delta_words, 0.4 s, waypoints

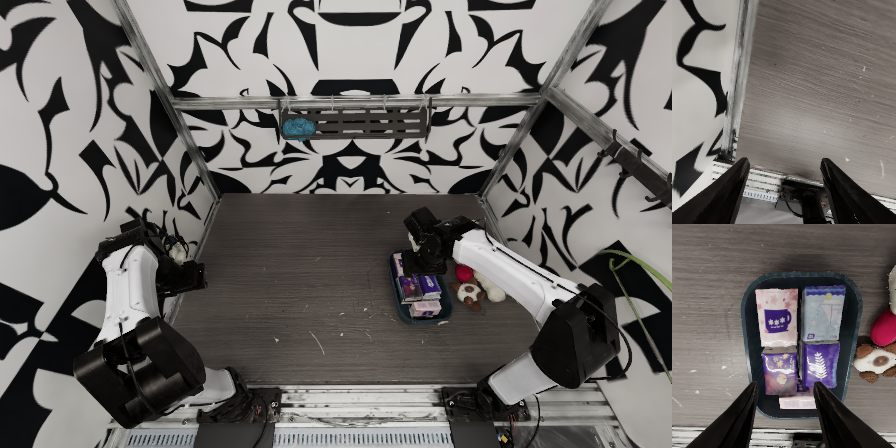R 231 668 364, -1 98 19, 100 -1 6, 53. L -389 638 297, -3 99 14, 97 -1 26, 70. Camera 801, 0 78 63, 100 0 0

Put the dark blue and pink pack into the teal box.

R right 23 up 35 near 4 tipnear 3 ccw 1 open 34 L right 0 tipaway 0 open 1
